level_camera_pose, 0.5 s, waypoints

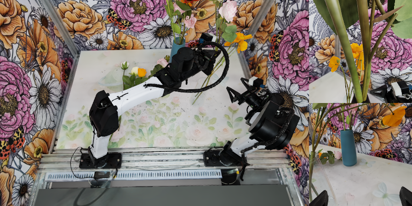R 384 702 483, -54 0 84, 84 1 54, 95. L 235 498 494, 85 -4 53, 52 -14 -84, 1. Camera 888, -2 88 48, 100 2 0
R596676371446500584584501554095 L559624373585496553552486416001

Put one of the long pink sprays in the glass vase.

R596676371446500584584501554094 L563632376585504553553489416000
